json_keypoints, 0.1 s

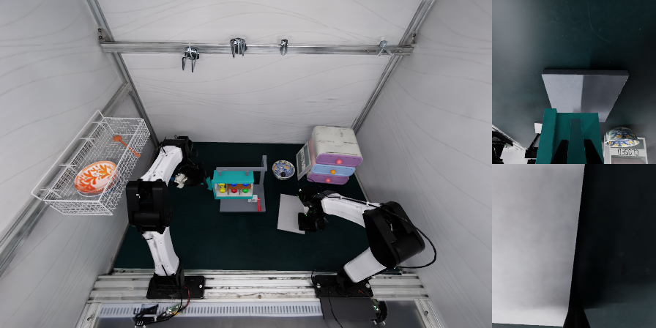R 215 -216 13, -2 -1 -100, -11 -99 1, 0. L 364 228 145, -1 -42 -91, 100 0 -2, 10. Camera -125 64 865, 64 -2 -76, -1 -100 1
{"right": {"points": [218.1, -215.3, 133.2, 216.5, -206.4, 13.1, 214.3, -226.3, 13.3]}, "left": {"points": [365.3, 278.6, 253.4, 378.8, 227.9, 144.4, 348.8, 227.8, 144.9]}}

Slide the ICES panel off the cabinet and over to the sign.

{"right": {"points": [219.2, -198.1, 133.2, 217.2, -188.4, 13.2, 218.0, -208.4, 13.2]}, "left": {"points": [365.4, 278.7, 253.3, 373.7, 227.9, 144.5, 353.7, 227.8, 144.8]}}
